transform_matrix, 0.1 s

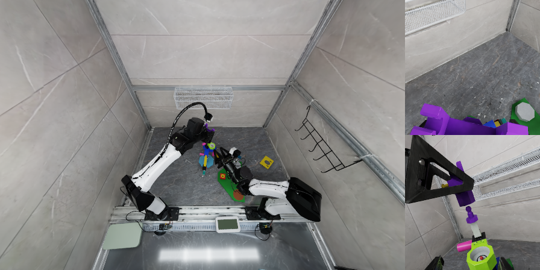R 273 -33 304, 82 50 27, 57 -75 -33, 53. L 359 25 379, 72 -49 -49, -58 -82 -3, 69. Camera -122 65 910, 65 -1 -76, -1 -100 0
right matrix: -0.042 0.570 0.821 0.273 -0.423 -0.754 0.502 -0.033 0.905 -0.326 0.272 0.304; gripper: 0.053
left matrix: 0.385 -0.577 0.720 0.359 -0.305 -0.816 -0.491 0.025 0.871 -0.031 -0.490 0.379; gripper: 0.069

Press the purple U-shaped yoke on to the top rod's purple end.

right matrix: -0.042 0.570 0.820 0.273 -0.424 -0.754 0.502 -0.033 0.905 -0.327 0.274 0.304; gripper: 0.054
left matrix: 0.383 -0.583 0.716 0.358 -0.310 -0.812 -0.495 0.026 0.870 -0.033 -0.492 0.374; gripper: 0.028
